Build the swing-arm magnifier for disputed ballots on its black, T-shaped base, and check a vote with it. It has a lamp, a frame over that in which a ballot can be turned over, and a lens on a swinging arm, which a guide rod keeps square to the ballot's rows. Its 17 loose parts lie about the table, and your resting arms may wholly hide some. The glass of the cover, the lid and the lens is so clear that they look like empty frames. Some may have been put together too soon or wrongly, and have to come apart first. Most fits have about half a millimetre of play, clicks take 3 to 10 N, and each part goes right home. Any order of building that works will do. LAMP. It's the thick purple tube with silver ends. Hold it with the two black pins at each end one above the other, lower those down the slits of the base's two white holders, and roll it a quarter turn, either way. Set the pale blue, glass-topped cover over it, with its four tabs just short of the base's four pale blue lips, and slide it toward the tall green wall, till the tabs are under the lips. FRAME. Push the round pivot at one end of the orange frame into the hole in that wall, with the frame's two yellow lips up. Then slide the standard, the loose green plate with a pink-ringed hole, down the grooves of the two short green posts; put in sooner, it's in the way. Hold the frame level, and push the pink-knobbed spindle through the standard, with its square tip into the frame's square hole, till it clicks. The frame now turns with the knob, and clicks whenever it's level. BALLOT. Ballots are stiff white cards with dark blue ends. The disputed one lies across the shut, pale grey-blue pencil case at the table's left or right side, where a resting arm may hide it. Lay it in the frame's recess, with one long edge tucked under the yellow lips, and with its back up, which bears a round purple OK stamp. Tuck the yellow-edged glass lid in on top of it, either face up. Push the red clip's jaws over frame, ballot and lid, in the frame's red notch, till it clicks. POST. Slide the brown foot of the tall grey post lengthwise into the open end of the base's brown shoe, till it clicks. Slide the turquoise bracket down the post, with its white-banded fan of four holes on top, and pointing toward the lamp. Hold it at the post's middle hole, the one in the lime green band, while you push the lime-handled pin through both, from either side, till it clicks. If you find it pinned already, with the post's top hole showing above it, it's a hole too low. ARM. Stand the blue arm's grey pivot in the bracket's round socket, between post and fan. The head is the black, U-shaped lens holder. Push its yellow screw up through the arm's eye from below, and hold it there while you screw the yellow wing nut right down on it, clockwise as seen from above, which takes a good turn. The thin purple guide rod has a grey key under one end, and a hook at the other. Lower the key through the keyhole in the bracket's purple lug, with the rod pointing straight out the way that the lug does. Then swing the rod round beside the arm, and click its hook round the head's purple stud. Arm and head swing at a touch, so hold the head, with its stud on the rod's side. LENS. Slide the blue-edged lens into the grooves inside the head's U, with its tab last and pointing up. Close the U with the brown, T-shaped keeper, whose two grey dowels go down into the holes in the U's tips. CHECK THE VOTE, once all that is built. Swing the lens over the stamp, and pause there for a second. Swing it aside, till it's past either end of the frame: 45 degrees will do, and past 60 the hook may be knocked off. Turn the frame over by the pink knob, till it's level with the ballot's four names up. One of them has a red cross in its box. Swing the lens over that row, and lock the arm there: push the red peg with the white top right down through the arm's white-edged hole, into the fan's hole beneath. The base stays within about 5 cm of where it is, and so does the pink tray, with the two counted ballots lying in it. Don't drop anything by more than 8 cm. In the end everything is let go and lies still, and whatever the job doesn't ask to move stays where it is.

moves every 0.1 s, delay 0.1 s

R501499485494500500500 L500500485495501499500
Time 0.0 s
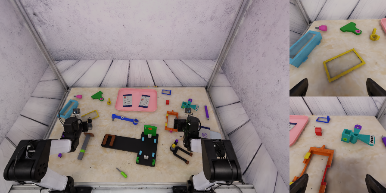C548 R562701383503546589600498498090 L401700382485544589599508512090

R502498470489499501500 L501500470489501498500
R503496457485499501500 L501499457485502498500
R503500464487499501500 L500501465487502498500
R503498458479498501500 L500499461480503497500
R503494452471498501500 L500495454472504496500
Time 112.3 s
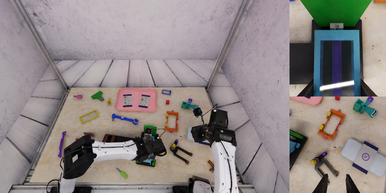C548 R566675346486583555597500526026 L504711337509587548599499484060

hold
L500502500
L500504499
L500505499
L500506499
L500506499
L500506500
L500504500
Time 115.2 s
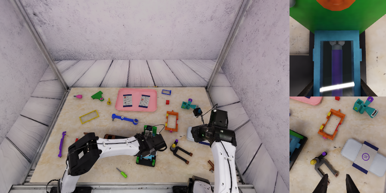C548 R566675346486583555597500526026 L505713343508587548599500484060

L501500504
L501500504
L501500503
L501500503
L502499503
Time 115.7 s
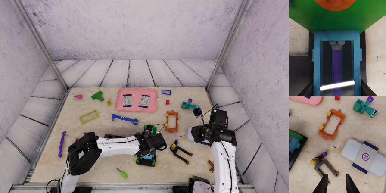C548 R566675346486583555597500526026 L505713343508588547599500484060

L501499502
L500499500500500500500
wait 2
L500499500500500500517
L500499500500500500517
L500499498500500500510
L500498494
L500498494
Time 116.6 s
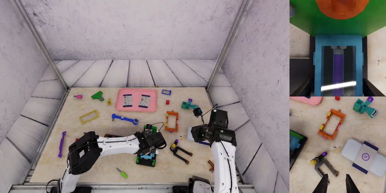C548 R566675346486583555597500526026 L505714345508588547599499485076

L500498495
L498490489
L497482483
L496476481500501501500
L495469484
L490463493501498499500
L486460500501497499500
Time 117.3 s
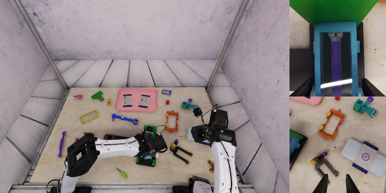C548 R566675346486583555597500526026 L505711340507589546598501482076

L480459512500497500495
L476460521499498501495
L475466525498499501495
L473468527498499501495
L473469524498500501495
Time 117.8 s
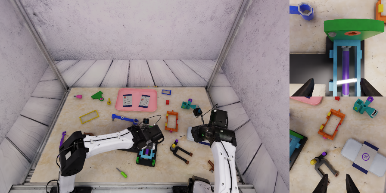C548 R566675346486583555597500526026 L499699346506589546599501486070

L473467523498501500495
L473468527498501499495
L472470529499501499495
L473473530499501499495
L473479531499501499495
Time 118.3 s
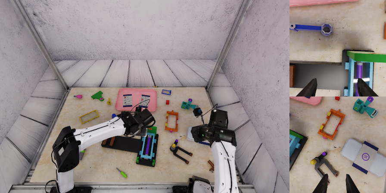C548 R566675346486583555597500526026 L489691359504590544599501489061

L474482532499501499495
L475485533
L475488533500501499500
L476492534500501499500
L477496534500501499500
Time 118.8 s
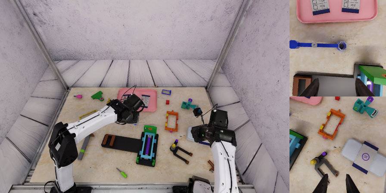C548 R566675346486583555597500526026 L478685373504589545600500492055

L486499525
L485501525500502499500
L483502527500501499500
L478501534
L483500528
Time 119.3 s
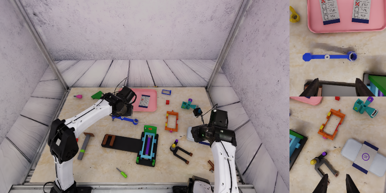C548 R566675346486583555597500526026 L469684384503590544600500493055

L483502528502501498500
L482503528502501498500
L478504534503501498500
L483503528502500498500
L482505529503500498500
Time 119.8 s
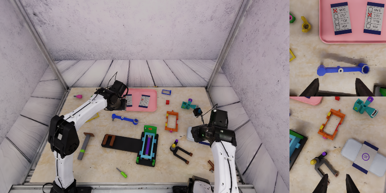C548 R566675346486583555597500526026 L459686394502589545600500496055

L483506529503501498500
L479509535504501498500
L483507528503501498500
L482510529504501498500
L484512530504501498500
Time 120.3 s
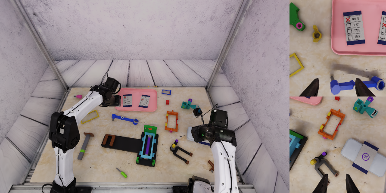C548 R566675346486583555597500526026 L450689404501589546600500499055

L482515535505501498500
L485512529504500499500
L484516527504500499500
L485517527505500499500
L484521530505500498500
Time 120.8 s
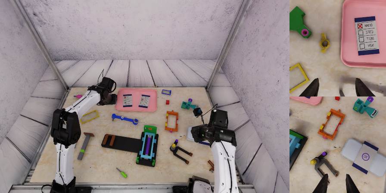C548 R566675346486583555597500526026 L442696413500588548600500500055

L486518525504500498500
L486518522503500499500
L489513520504501499500
L491511520504501498500
L491511518504500498500
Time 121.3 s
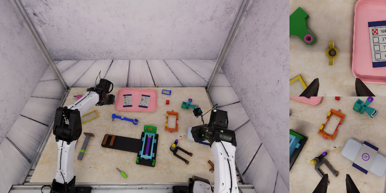C548 R566675346486583555597500526026 L436704419498587549600501502055

L491510516503500498500
L494508514503501499500
L497508512
L499507512
L500508511
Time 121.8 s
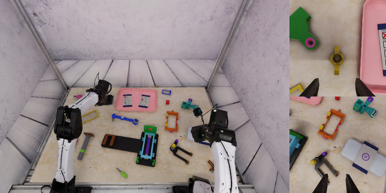C548 R566675346486583555597500526026 L433708422498587549600501502055

L499508511502500498500
L499507510
L498504509
L499501508
L499500508
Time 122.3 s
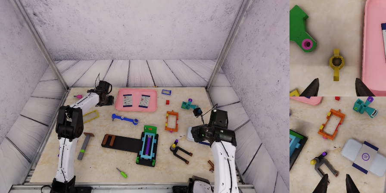C548 R566675346486583555597500526026 L433711423498587549600501502055

L499500508
L499500507
L499501505
L500501503
L501501502
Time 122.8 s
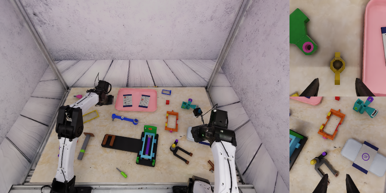C548 R566675346486583555597500526026 L433711425499586551600500502055

hold
hold
hold
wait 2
L500506501499500501500
L499512503498501501500
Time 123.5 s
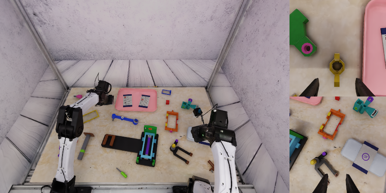C548 R566675346486583555597500526026 L433711425499586551600499502055

L499513502
L499515502497501501500
L498513502497501501500
L498510503
L498509502
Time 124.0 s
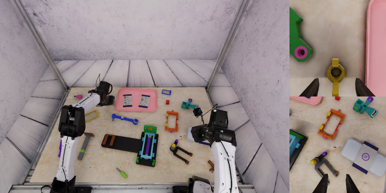C548 R566675346486583555597500526026 L433716427499587550600500501055

L498508502
L499506502499500500500
L498508501
L498509500
L498509501
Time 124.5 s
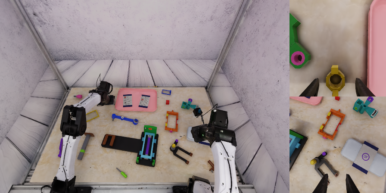C548 R566675346486583555597500526026 L433717429500587550600500501055

L498506500
L498503499
L498501499
L498501499
hold
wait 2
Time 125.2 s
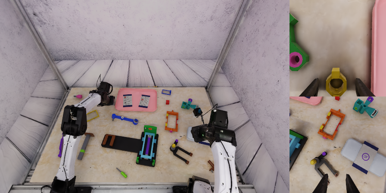C548 R566675346486583555597500526026 L433719430500587549600500501055

hold
hold
hold
L500501499500500500460
L500501499500500500460
L500501499500500500464
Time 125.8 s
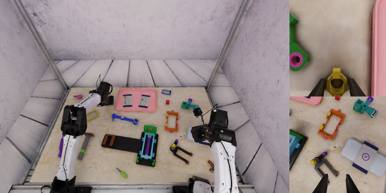C548 R566675346486583555597500526026 L433719430500587549600500501033

L500501499500500500472
L500500499500500500472
L500501499500500500472
hold
hold
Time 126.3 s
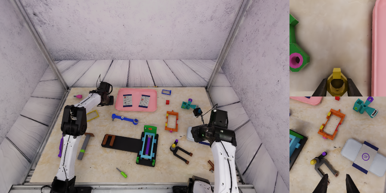C548 R566675346486583555597500526026 L433719430500587550600500501029

L500501497
L500501497
L500501497
L500501497
L500501497
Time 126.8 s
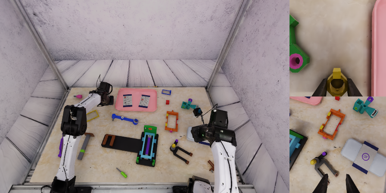C548 R566675346486583555597500526026 L433719430500586551600500501029

L500501497
L500501497
L500501497
L500501497
L500501497
L500501497
L500501497
L500501498
L500501498
hold
L500492497
L499484495498500500490
L500478495
L500473499
L496467502502499500490
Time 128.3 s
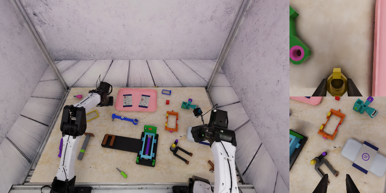C548 R566675346486583555597500526026 L432719427499589545600501501029

L492460504504499499490
L479456505509498498490
L466452509514496498490
L465455512517496498490
L464462513517496498490
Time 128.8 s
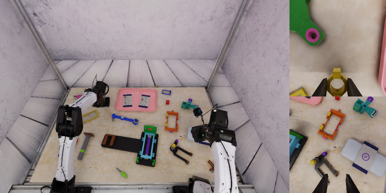C548 R566675346486583555597500526026 L425715420497592539600501504029

L466471511515497499490
L465476506513498499490
L475474512513499499490
L473472512514499499490
L471471511514499500490
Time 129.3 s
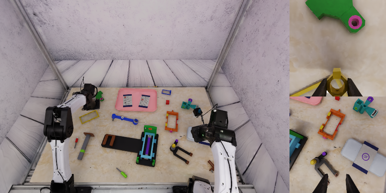C548 R566675346486583555597500526026 L411714414495592540599501510029

L466473504513498500490
L472472510513498500490
L471472510514498501490
L470473508514499501490
L465475501513498501490
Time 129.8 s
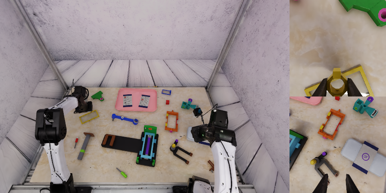C548 R566675346486583555597500526026 L399714407493592540599501515029

L471474508513498501490
L469474509513498501490
L470475507513499502490
L465477500513498502490
L471476505513499502490
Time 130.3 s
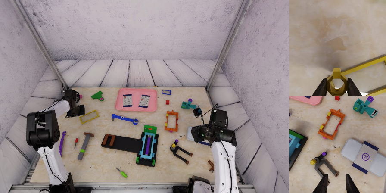C548 R566675346486583555597500526026 L388714399492592539598500520029

L469475507513498502490
L468475507513499503490
L466477502512498503490
L468478504511498503490
L473484509511499503490
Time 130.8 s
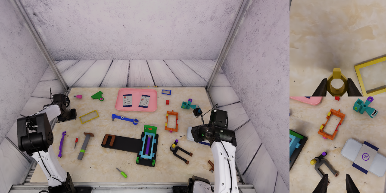C548 R566675346486583555597500526026 L376714391490592538597500525029

L481489513511500503490
L483493513511501503490
L483492514511500503490
L483490517511500504490
L486487520511500504490
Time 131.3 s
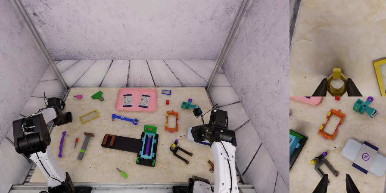C548 R566675346486583555597500526026 L371717387490592538596499528029

L489489521511501504490
L491492522511501504490
L491495521510501503490
L491496521510501503490
L490498522510500503490
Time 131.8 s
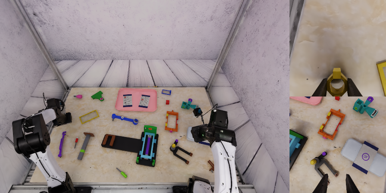C548 R566675346486583555597500526026 L370717388489591540596500528029

L491498520509500503490
L491497519508500503490
L491495518508500503490
L491494519508500503490
L491495518508500503490
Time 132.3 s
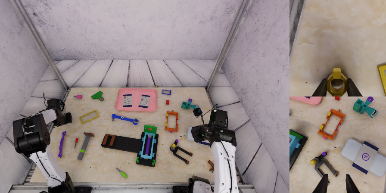C548 R566675346486583555597500526026 L370718388488590541596500528029

L492495518507500502490
L492494516507500502490
L494493514506500502490
L495492512505501502490
L497493509504501501490
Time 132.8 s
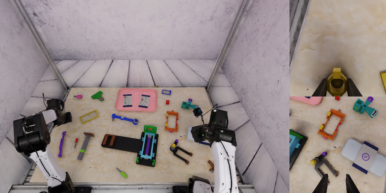C548 R566675346486583555597500526026 L368719391487589545596500528029

L499495506
L500498502
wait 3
L500502499
L500503500
L500505500
L500507499
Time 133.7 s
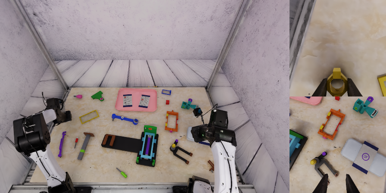C548 R566675346486583555597500526026 L368717393487587547596500527029

L501506499
L501504499
L501504498499499500518
L501505497499499500518
L502505496498499500516
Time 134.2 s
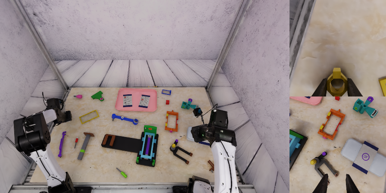C548 R566675346486583555597500526026 L367718394487587548596500527038

L502505496
L502505496
L501504496
L502497491
L503489486
L504482484
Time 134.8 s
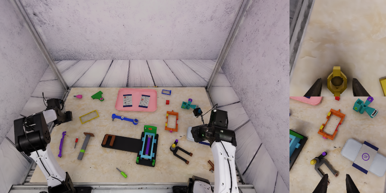C548 R566675346486583555597500526026 L368719393487587547596500527046

L504472485499500500500
L503458487501500500540
L503452487501500500540
L505458504503504500521
L506465523504508500500
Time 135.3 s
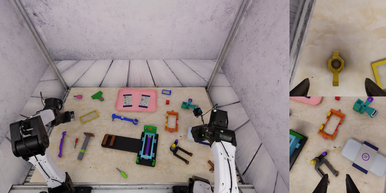C548 R566675346486583555597500526026 L370712388488588545596500527086

L507473532505509499500
L506482537506511499500
L508492537505512499500
L508493542506513499500
L508491536506511500500
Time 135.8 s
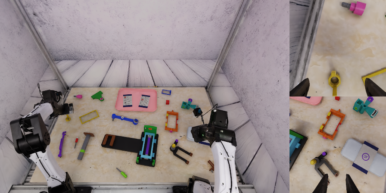C548 R566675346486583555597500526026 L368704401491585552598499520086

L508489538508511500500
L509489541509512500500
L508489550510513500500
L508490540509511501500
L509491540509512501500
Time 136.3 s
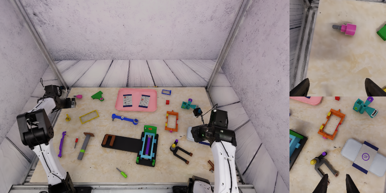C548 R566675346486583555597500526026 L368704416496581559600498510086

L510491541510513501500
L509491548511513502500
L509493538510511502500
L509498530509510502500
L509500526508508501500
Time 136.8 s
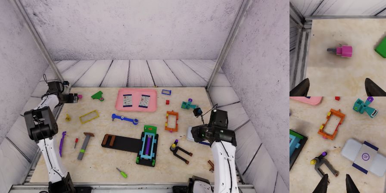C548 R566675346486583555597500526026 L369706429501575566600499499086

L506501526508507502500
L506500523508506502500
L506499518506505501500
L505496515505504501500
L504495514505504500500
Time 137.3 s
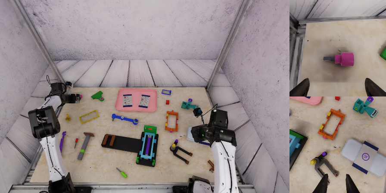C548 R566675346486583555597500526026 L369711434503573568600500496086

L504496513504503500500
L504498512504503500500
L504499511503503500500
L504498510503503500500
L504494509503503500500
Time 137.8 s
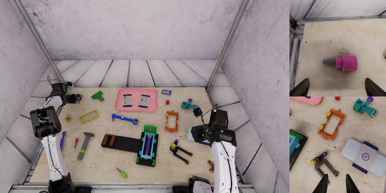C548 R566675346486583555597500526026 L368714436503573568600500495086

L505492508503503500500
L505491507504503500500
L505491507503503500500
L505492506503503500500
L505492506503503500500
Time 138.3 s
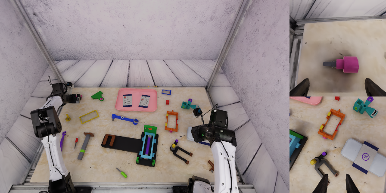C548 R566675346486583555597500526026 L368714437503573568600500495086

L505493505503502500500
L504494505
L503495504
L501496502
L500498501
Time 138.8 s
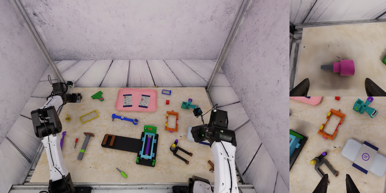C548 R566675346486583555597500526026 L369713438505571570600499493086

hold
hold
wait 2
L500507502498500500500
L500512505
L500516507497499500500
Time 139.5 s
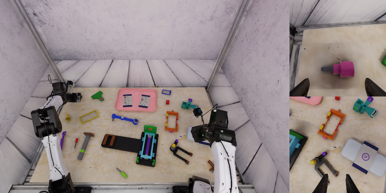C548 R566675346486583555597500526026 L369712439505570571600500493086

L501520504496499500500
L502519501495499500500
L501514501496499500500
L500510503497499500500
L499508502
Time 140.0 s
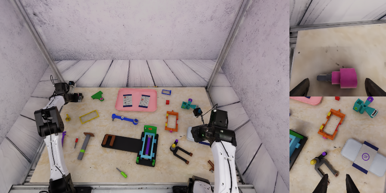C548 R566675346486583555597500526026 L370716442506571571600500492086

L499508503498499501500
L500510503
L500511503498499500500
L500510501
L499510498497498500500
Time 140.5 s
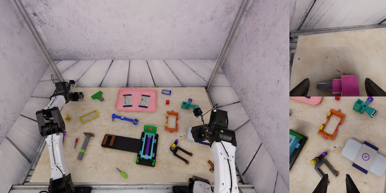C548 R566675346486583555597500526026 L370716445506569572600501492086

L499507498497498500500
L498506498
L498506498498498500460
L498508497497498500460
L499508497497498500460
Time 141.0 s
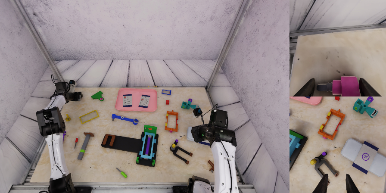C548 R566675346486583555597500526026 L370716445505569572600501492064

L499508497497499500460
L500508497497499500460
L500508497498499500460
L500507497
L500507497
